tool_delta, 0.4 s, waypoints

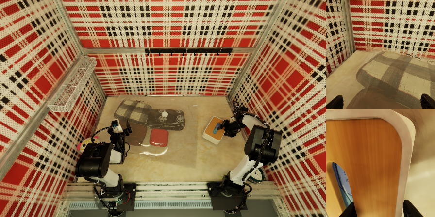R 415 825 469, -31 93 20, 74 37 -56, 53. L -285 746 485, -19 6 98, 98 -6 20, 92. Camera 892, 0 77 63, 100 0 0

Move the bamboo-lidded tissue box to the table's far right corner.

R564458487507515531459 L500500500
